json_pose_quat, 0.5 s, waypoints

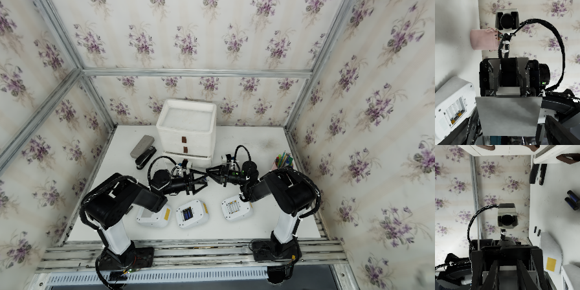R 298 -28 160, 26 96 -2, -2 -1 -100, 17. L 260 -12 161, 18 -98 -1, -1 -1 100, 70. Camera -145 -16 882, 64 -7 -77, -6 -100 3
{"right": {"position": [0.298, -0.028, 0.160], "rotation": [0.695, -0.707, 0.101, -0.087], "gripper": 0.017}, "left": {"position": [0.260, -0.012, 0.161], "rotation": [0.701, 0.708, 0.060, 0.067], "gripper": 0.070}}

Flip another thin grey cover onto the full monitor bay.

{"right": {"position": [0.298, -0.027, 0.162], "rotation": [0.696, -0.705, 0.100, -0.088], "gripper": 0.011}, "left": {"position": [0.258, -0.012, 0.163], "rotation": [0.701, 0.707, 0.060, 0.069]}}
